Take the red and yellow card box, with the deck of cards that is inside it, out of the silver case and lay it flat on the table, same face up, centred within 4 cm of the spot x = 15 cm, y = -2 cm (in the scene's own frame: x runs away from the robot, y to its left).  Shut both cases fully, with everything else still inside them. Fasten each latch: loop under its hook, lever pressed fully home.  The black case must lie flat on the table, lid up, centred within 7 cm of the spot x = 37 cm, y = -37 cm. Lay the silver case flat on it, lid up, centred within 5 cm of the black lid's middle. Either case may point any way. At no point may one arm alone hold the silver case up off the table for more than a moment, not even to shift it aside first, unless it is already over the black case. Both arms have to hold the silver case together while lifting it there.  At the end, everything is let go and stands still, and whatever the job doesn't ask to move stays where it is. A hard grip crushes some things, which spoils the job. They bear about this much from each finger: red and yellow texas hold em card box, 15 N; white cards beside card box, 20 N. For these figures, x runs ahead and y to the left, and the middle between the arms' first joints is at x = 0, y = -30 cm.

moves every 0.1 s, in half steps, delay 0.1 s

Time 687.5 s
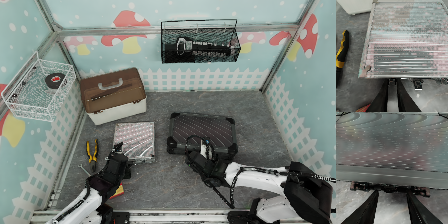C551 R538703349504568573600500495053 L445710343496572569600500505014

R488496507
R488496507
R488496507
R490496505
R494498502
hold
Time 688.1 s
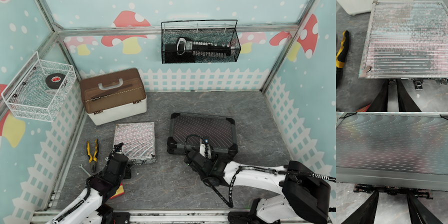C551 R537703350504568574600500495053 L445710343496572569600500505014

hold
hold
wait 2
R502500500500502500494
R502500500500502500494
R502500500500500500488
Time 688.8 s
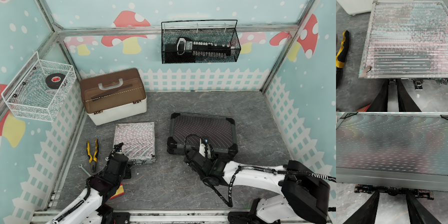C551 R537703350504568574600500495048 L445710343496572569600500505014

R502500500500500500488
R502500500500500500488
R502500500500500500488
R498500500500500500488
R498500500500500502488
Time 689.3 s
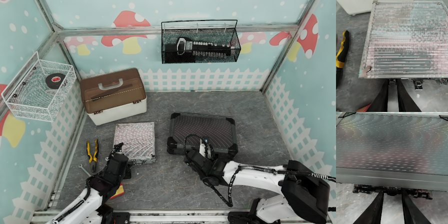C551 R537703350505568573600499494032 L445710343496572569600500505014

R498500500500500502494
R498500500500500502494
R498500496516500499494
R498502494534500497504
R500502496548500494500
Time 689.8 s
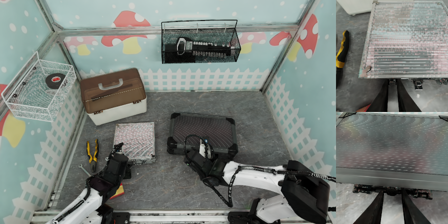C551 R537703350505566575600499494032 L445710343496572569600500505014

R500502494556500494500
R498502494556500494500
R500502494556500494500
R500500496538500495500
R500500498522500498500
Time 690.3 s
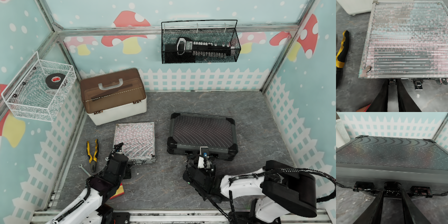C551 R537703349508536593600496493032 L445710343496572569600500505014

R500498498508498499515
R500500498504498500515
R500502498502498500510
R504504496
R506508496
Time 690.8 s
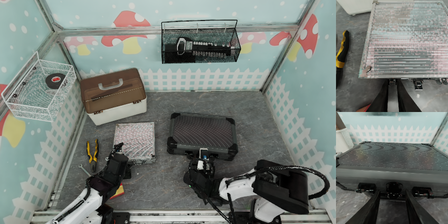C551 R536703350507530595600498493046 L445710343496572569600500505014

R506506496
R504494474488508501500
R503484456479514508500
R503478458481516510500
R515498465482512505500
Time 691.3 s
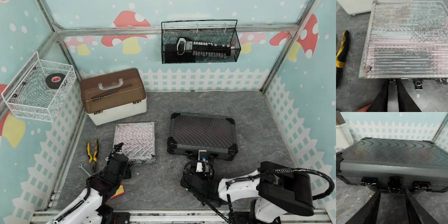C551 R534702346507535593600499493046 L445710343496572569600500505014

R530530470484506497500
R524536472488502495500
R514528479492500499500
R510520495494502500494
R508514505496502500494
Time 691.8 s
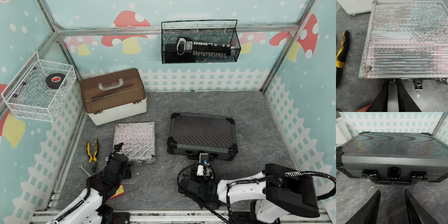C551 R535704341508541591600499492045 L445710343496572569600500505014

R507510510498504500488
R505506516498504500488
R506504520498506498488
R506500522500506498488
R502498520500504498488
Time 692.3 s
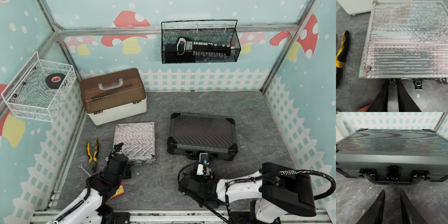C551 R536706342509543590600499491024 L445710343496572569600500505014

R499496516500504500489
R499494512500502502493
R497494508
R499494508
R500494506
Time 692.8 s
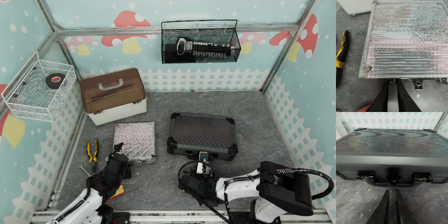C551 R536707344509543590600499491010 L445710343496572569600500505014

R500494506
R500496506
R500494504
R498496502
hold
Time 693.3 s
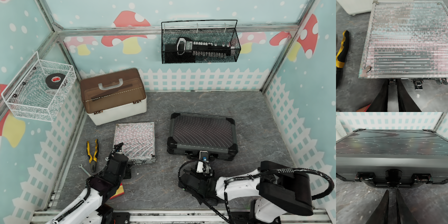C551 R536706344510543590599499490010 L445710343496572569600500505014

hold
hold
hold
hold
hold
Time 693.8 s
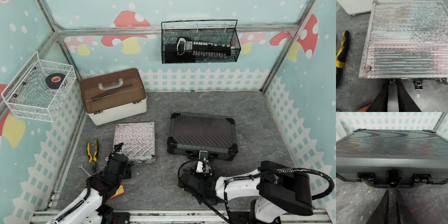C551 R536706345510543590599499490010 L445710343496572569600500505014

R503500512500506500500
R504500524500510500500
R504500530500512500500
R506504530500512500500
R508502525500510500500
R506498526502510500500
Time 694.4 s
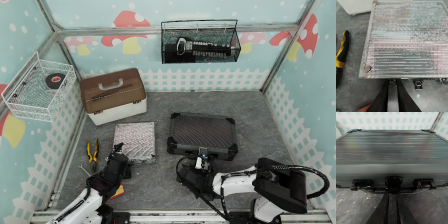C551 R536707348514544589599499485010 L445710343496572569600500505014

R506494524504510502500
R504492522506510502500
R506484520508510505500
R505476518511508507500
R505470518513508511500
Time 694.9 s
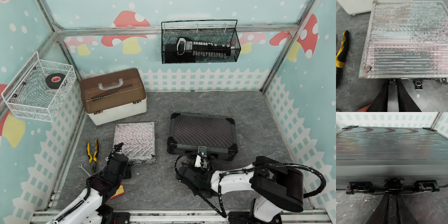C551 R536708349516546587599497483010 L445710343496572569600500505014

R505464518513508513500
R505458516515508515500
R505454514515508517500
R505456514517508515500
R507460515519510513500
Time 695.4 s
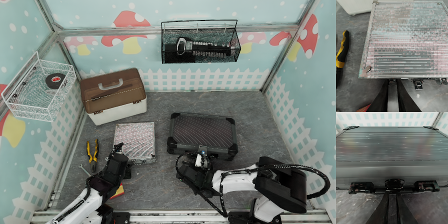C551 R536707349514548587599499484010 L445710343496572569600500505014

R507464515519510511500
R509470515517510507500
R509472513517510507500
R509472513517510507500
R509472513515510507500
R509472513515510507500
R499478486511508507540
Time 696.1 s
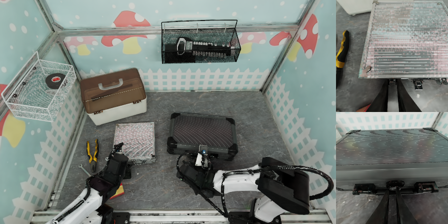C551 R536705349513547587599501484010 L445710343496572569600500505014

R487482459506506506540
R487488459504504504531
R476500470486498499511
R475510488471494494505
R477514492473494494500
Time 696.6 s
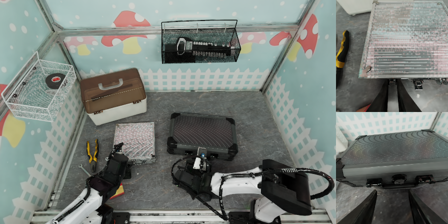C551 R531701346512546588598507483060 L445710343496572569600500505014

R475524492467490492500
R481536489465488487500
R475534490463488487500
R479528490469490488500
R485528491473490488500
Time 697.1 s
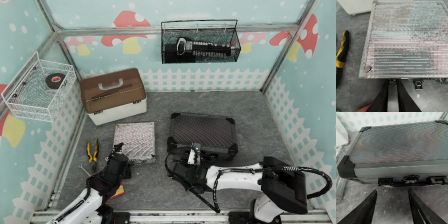C551 R525701347509558581599506485060 L445710343496572569600500505014

R494528494475490488500
R494528498477490490500
R490526499477490490500
R486524499477490492500
R486524497479490492500
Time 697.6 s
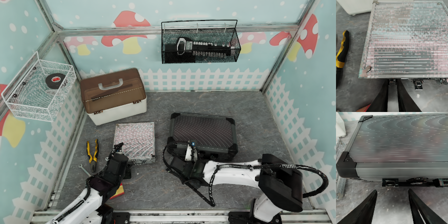C551 R522702348507566575599503488060 L445710343496572569600500505014

R492522495483492491500
R497522490487492491500
R501520490489494491500
R501518490491496493500
R501518492491496493500
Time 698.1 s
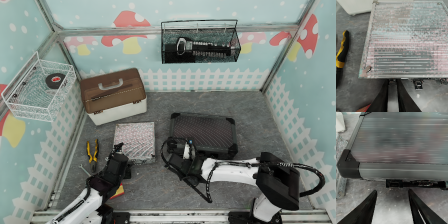C551 R521703349507569572599501490060 L445710343496572569600500505014

R501518492492496495500
R501514492494496494500
R500508494
R502506498
hold
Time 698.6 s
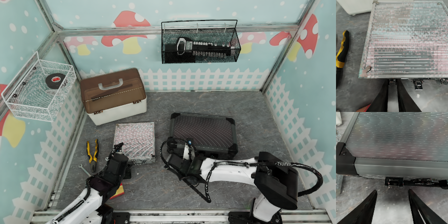C551 R521705348507571570600498492060 L445710343496572569600500505014

hold
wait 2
R503500514500506502500
R506500528500510502500
R504498526500510502500
R504498526500508502500
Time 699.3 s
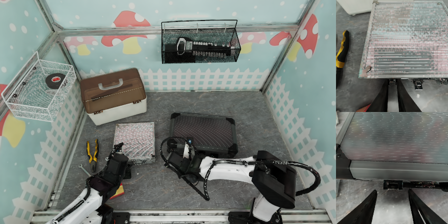C551 R522706350509572569599498489060 L445710343496572569600500505014

R502498522500508502500
R503500518500506502500
R501500510500504502460
R500500502500502502460
R498500502500500502460
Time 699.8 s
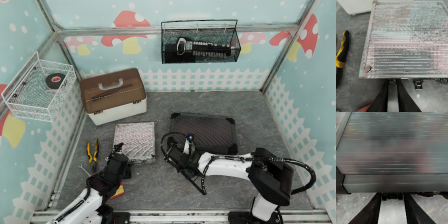C551 R523705353512572569599498485037 L445710343496572569600500505014

R496500502500500502467
R496500502500500502467
R496500502502500502467
R496492502
R496484502
R496474502
R498464502
R498464502
R498466502
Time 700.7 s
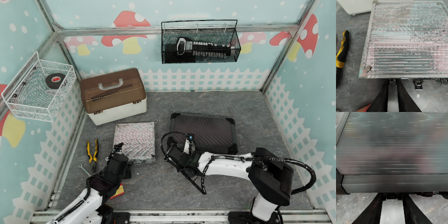C551 R523705353512572568599498485034 L445710343496572569600500505014

R498466502
R498466502
R498466504
R498464504
R498466504506500502490
R498466504506500500490
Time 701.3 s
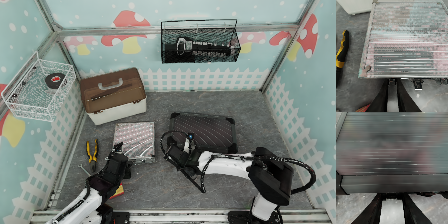C551 R523705353512574567599498485034 L445710343496572569600500505014

R498468504508500499490
R498470504508500499490
R500472506508500499490
R500472506508500499490
R500474506510500499490
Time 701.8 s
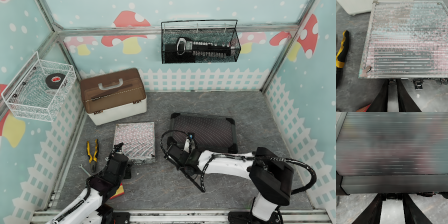C551 R522705353512575566599498484034 L445710343496572569600500505014

R501476508510500499490
R499478510510500499490
R499480510510500499490
R499480512512502499490
R499482512510502499490
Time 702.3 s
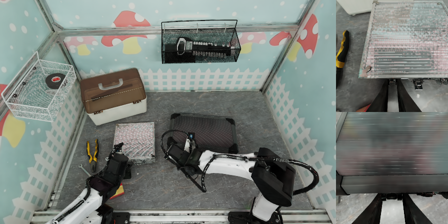C551 R523704352511575565599498485034 L445710343496572569600500505014

R501482512510502499490
R501484512510502499490
R501484512510502499490
R501502510506502500490
R500520506502502500490
R496518506504502502490
R492516507
R472512506503496510490
R452510504503490518490
R432504499502484524490
R413500497502476530490
R409500495502474528490
R411500493502470528490
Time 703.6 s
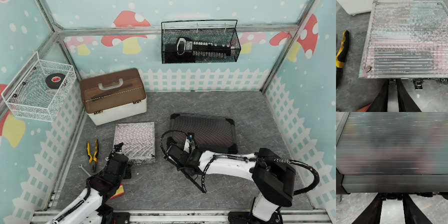C551 R522704352510575565599499487034 L445710343496572569600500506014

R411502491500468528490
R411502489500464526490
R417504490498466526490
R423504492498470526490
R444508496500478520490
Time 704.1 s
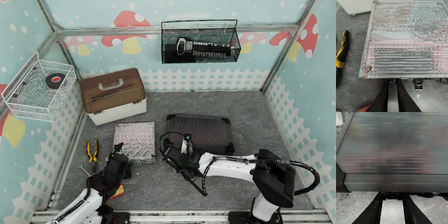C551 R518703351505574567600500492034 L445710343496572569600500506014

R460514499499484514490
R472516500499488510490
R472516500499488510490
R480518502499490508490
R486520503500492506490
R492522503500492504490
R498522504500494502490
R504524504500496500490
R508526505500498498490
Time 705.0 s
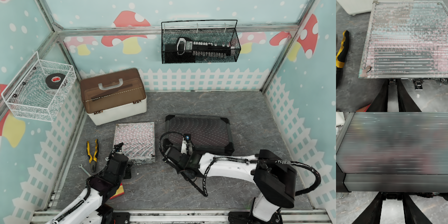C551 R518703351504574567600500494034 L445710343496572569600500506014

R512526505
R510526505
R510526505
R510526505
R510526505
R510526505
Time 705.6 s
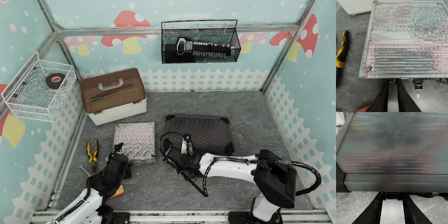C551 R518703350504574567600500494034 L445710343496572569600500506014

R508524505
R504520504
R502518504
R502516504
R500516504
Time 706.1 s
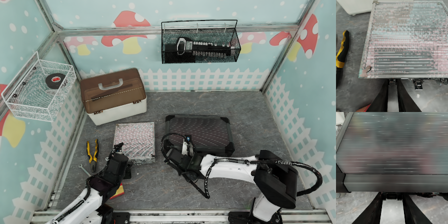C551 R519704350504573568600500495034 L445710343496572569600500506014

R500514502
R500514502
R500518502
R500522502
R500526502
R498526502
R498524502496502498529
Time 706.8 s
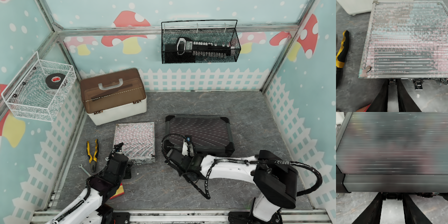C551 R519705350504573568600499495034 L445710343496572569600500506014

R498524502496502498529
R498524502494502500525
R506530500492506501500
R506532498490508503500
R506532498490508505500
